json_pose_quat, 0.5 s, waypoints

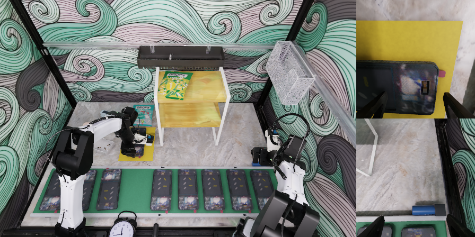R 314 -433 142, 69 1 -72, 0 -100 -1, 90. L 398 153 30, 3 -13 -99, -100 -1 -3, 76. Camera -130 -60 887, 65 -1 -76, 0 -100 1
{"right": {"position": [0.314, -0.433, 0.142], "rotation": [0.006, -0.929, 0.003, -0.371], "gripper": 0.090}, "left": {"position": [0.398, 0.153, 0.030], "rotation": [0.036, 0.707, -0.704, 0.055], "gripper": 0.076}}

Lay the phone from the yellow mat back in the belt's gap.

{"right": {"position": [0.315, -0.432, 0.143], "rotation": [0.007, -0.928, 0.005, -0.373], "gripper": 0.089}, "left": {"position": [0.398, 0.153, 0.016], "rotation": [0.038, 0.707, -0.704, 0.054], "gripper": 0.077}}
